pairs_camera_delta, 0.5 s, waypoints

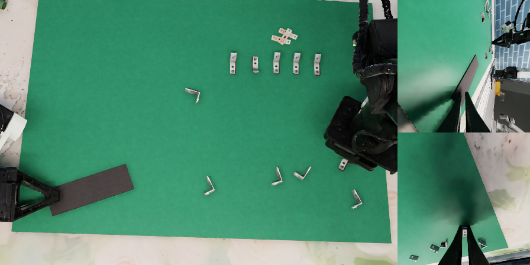R 215 30 889, -7 33 94, 87 48 -10, 7. L -202 85 840, 81 8 58, 59 -10 -80, 6. Camera 854, 7 -32 -94

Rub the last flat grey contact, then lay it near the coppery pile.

R: position x=-7 y=-11 z=-33 rotation rx=+0.2 ry=+0.0 rz=+0.2 grip=-7 | L: position x=-4 y=+9 z=+7 rotation rx=-2.4 ry=-2.6 rz=+0.1 grip=+1
